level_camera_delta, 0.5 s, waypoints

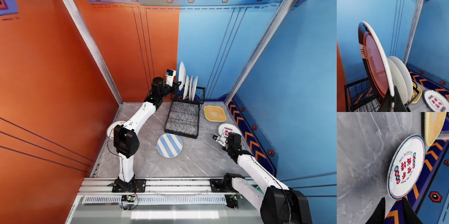R 448 726 318, 41 70 59, 39 -71 58, 27. L 73 387 583, 76 -2 65, 64 -14 -75, 5. Camera 795, 0 76 65, 100 0 0

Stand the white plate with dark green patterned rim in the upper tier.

R505514506500500500501 L512544515492499500495
